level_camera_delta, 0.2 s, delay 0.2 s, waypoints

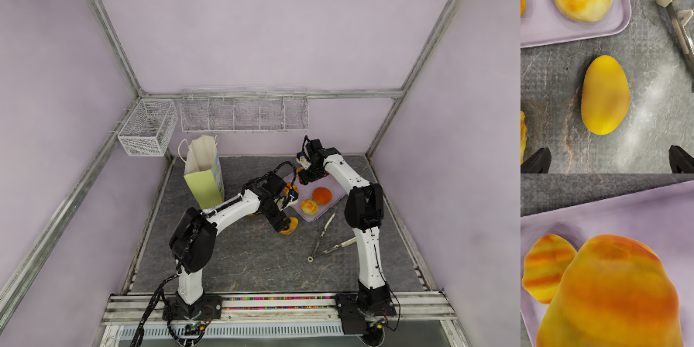R 220 808 625, -13 95 27, 89 0 46, 56. L 77 785 409, 40 91 10, 48 -11 -87, 96. Camera 900, 0 77 64, 100 0 0

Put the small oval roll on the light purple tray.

R501505499498501500495 L500524504507513513501
